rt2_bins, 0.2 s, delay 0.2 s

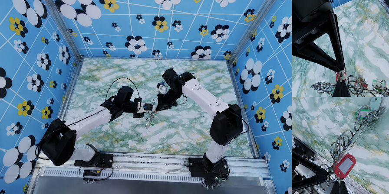R 249 -33 158, -23 50 -84, 21 -81 -54, 3. L 245 8 157, 15 -86 -49, -94 3 -35, 1. Camera -115 12 918, 50 3 -87, 5 -100 -1

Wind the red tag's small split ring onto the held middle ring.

0 130 128 129 128 128 128 255 128 128 128 124 146 140 255
